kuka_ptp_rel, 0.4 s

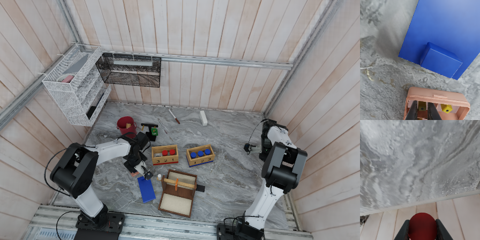R joints -18 118 90 -63 22 -83, 339 -479 68, -15 -35 -93, 91 -41 1, 29. L joints -23 98 54 -46 0 105, 253 197 22, 1 0 -100, -79 62 -1, 13. Camera -106 -41 880, 64 4 -77, 9 -100 2

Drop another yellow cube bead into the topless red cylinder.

R: PTP_REL {A1 6.75, A2 -2.47, A3 3.58, A4 4.54, A5 -15.62, A6 6.39}
R: GRIP(17.9)
L: PTP_REL {A1 0.06, A2 0.02, A3 0.00, A4 0.00, A5 0.04, A6 0.05}
L: GRIP(0.0)
